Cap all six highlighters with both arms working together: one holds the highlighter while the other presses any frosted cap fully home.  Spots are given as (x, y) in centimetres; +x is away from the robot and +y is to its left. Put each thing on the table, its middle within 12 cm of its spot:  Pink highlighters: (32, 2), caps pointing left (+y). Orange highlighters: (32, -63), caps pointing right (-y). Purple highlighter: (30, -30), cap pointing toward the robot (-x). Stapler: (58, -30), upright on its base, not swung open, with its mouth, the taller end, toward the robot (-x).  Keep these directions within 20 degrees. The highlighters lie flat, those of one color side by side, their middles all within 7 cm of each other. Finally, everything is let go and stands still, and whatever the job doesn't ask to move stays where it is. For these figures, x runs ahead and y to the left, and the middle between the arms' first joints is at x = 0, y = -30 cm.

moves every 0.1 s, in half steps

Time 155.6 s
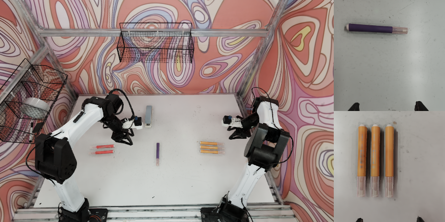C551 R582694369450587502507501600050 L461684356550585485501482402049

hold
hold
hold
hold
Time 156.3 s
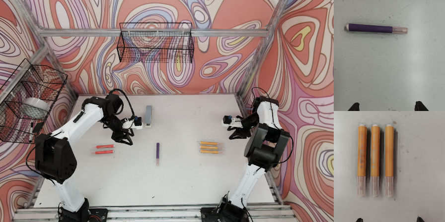C551 R582694369450587502507501600050 L461684356550585485501482402049

done
